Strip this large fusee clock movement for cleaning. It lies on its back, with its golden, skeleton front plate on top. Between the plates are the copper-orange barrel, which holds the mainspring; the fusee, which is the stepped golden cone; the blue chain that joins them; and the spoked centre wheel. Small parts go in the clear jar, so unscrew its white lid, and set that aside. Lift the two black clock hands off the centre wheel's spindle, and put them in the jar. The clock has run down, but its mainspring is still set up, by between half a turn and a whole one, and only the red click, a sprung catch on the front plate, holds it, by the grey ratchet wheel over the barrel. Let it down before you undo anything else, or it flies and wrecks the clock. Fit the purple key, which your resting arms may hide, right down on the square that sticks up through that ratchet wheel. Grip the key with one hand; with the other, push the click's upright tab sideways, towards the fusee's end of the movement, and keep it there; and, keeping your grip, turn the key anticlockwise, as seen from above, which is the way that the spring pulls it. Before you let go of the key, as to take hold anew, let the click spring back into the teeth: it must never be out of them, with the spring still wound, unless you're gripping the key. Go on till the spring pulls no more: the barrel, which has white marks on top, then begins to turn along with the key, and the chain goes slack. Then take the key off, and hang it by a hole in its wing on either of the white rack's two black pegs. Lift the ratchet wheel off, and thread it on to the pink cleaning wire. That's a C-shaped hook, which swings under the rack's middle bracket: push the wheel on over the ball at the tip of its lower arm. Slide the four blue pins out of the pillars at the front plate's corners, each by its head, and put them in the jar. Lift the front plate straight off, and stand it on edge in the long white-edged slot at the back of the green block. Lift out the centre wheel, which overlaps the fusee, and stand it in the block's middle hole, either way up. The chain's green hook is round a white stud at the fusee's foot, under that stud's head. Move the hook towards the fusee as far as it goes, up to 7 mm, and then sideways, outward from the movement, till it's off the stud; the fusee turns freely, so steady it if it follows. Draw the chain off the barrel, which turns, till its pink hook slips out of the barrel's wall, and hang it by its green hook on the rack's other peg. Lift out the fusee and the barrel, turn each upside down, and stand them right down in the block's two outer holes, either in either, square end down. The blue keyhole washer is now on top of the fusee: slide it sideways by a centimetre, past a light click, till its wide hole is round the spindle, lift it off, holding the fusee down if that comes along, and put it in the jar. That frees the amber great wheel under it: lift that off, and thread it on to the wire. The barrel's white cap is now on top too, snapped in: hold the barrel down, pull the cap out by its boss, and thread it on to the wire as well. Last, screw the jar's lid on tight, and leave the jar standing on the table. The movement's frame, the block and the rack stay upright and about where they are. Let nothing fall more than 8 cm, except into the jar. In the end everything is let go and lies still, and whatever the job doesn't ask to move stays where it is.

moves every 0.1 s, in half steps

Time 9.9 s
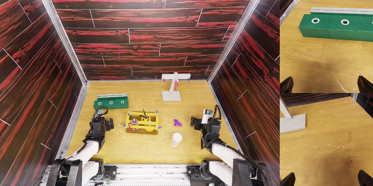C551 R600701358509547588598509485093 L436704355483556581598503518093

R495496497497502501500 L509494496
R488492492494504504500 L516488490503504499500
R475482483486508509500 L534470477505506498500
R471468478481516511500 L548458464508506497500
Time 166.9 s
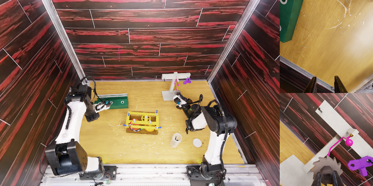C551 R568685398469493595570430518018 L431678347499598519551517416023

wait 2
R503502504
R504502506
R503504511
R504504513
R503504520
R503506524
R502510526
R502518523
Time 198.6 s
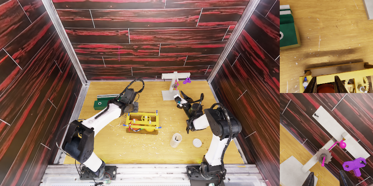C551 R569681396470494595570431517038 L489689371521583552598485485023

L456528466493492523500
L460526468492494520500
L463522472493494519500
L468520475494494517500
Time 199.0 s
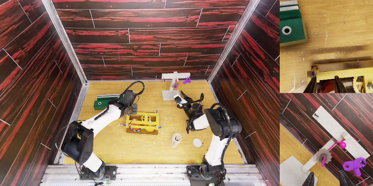C551 R569681396470494595570431517038 L485690369514585551599491487023

L469522473494494517500
L469522473494494517500
L469522473492494516500
L472518476493496514500
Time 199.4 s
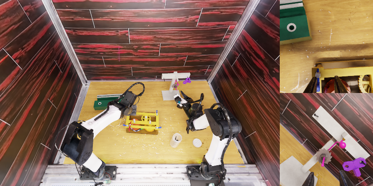C551 R569681396470494595570431517038 L483692367510585551599496489023

L477516479493496510500
L481514479493498510500
L481514479494498508500
L481514481494498508500
L482512482494498508500
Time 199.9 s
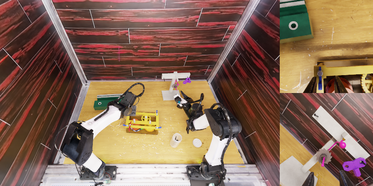C551 R568681396470494595570431517038 L482692366508586550599497489023

L485510486495498506500
L489508490497498505500
L495506493
L497502496
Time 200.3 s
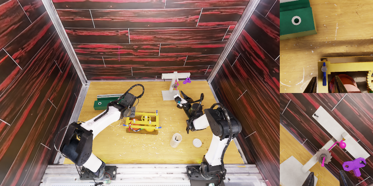C551 R568681396470494595570431517038 L480693365505587549599500490023

hold
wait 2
L502502501
L501506498
L499514497501498498500
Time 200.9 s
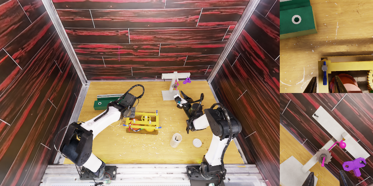C551 R568681396470494595570431517038 L480694364504588548599501490023

L499518497501496498500
L500514500
L503510504504494497500
L504510506505494496500
